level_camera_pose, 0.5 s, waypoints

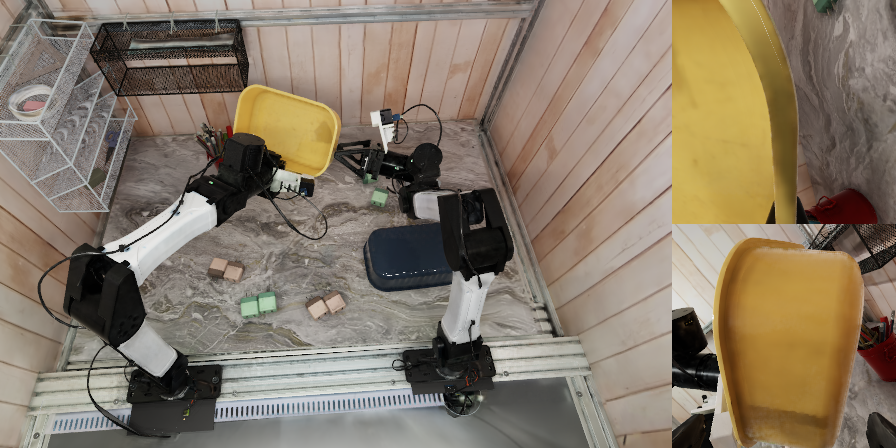R 6 680 605, -97 -16 20, 6 62 78, 92. L -133 721 604, 34 54 77, -21 84 -49, 5. Camera 948, -1 85 52, 100 1 0
R502670401403484520506562578092 L467680401534554577479584451005

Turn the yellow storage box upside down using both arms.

R496668404404483522506562578093 L467680401534554577479584451000
